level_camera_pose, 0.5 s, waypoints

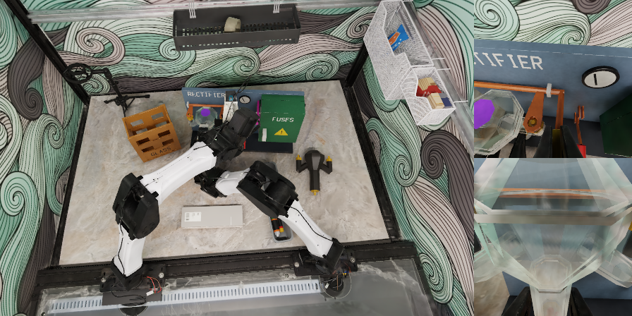R -113 883 559, 5 6 100, 100 0 -5, 34. L -29 772 548, -6 49 87, 100 2 6, 10. Camera 992, -1 89 46, 100 1 0
R472721390505506600600500495034 L493693387494549587600502506010

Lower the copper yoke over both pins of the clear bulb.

R472721390505506600600500495023 L493697384495550587600501505009
